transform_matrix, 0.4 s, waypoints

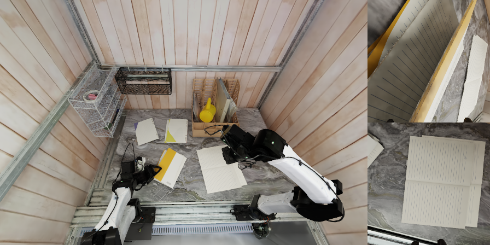R 185 -138 296, 40 11 -91, 27 -96 1, 17. L 202 205 63, 48 -66 -57, 24 -53 81, 55. Camera -113 68 884, 63 -2 -77, -2 -100 1
right matrix: 0.877 0.270 0.398 0.185 0.248 -0.963 0.106 -0.138 0.412 0.006 -0.911 0.296; gripper: 0.017
left matrix: 0.841 0.241 0.484 0.202 0.532 -0.530 -0.660 0.205 0.097 0.813 -0.574 0.063; gripper: 0.055

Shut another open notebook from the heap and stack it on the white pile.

right matrix: 0.876 0.270 0.399 0.185 0.248 -0.963 0.107 -0.138 0.413 0.005 -0.911 0.296; gripper: 0.016
left matrix: 0.848 0.304 0.435 0.209 0.531 -0.501 -0.684 0.242 0.010 0.810 -0.586 0.056; gripper: 0.057
